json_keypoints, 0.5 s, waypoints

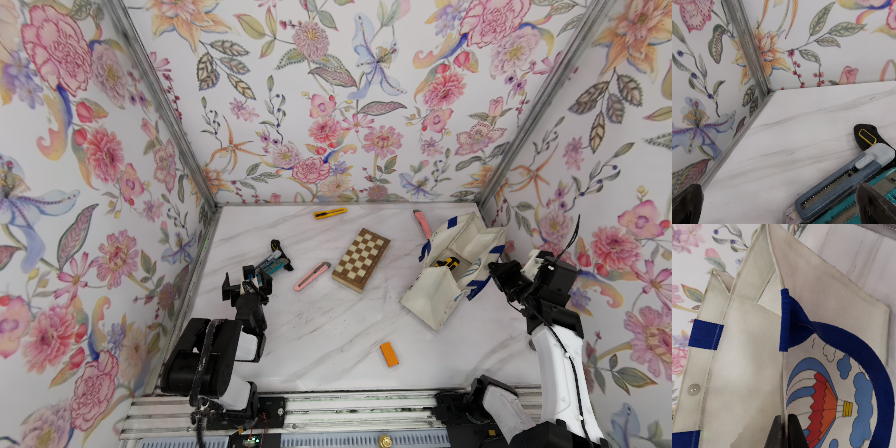R 307 -372 222, 85 5 -52, -40 -57 -71, 5. L 351 348 121, 93 35 -10, 32 -92 -24, 96. Camera -89 79 899, 63 -2 -77, -2 -100 1
{"right": {"points": [204.6, -378.7, 285.0, 311.8, -365.3, 231.3, 301.7, -379.6, 213.5]}, "left": {"points": [239.2, 305.8, 132.6, 369.4, 295.0, 106.8, 332.5, 400.9, 135.0]}}

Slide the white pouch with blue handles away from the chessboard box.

{"right": {"points": [324.1, -486.4, 295.1, 426.7, -453.2, 241.6, 421.5, -466.2, 227.3]}, "left": {"points": [239.3, 305.9, 132.8, 369.5, 295.1, 107.1, 332.5, 401.0, 135.2]}}
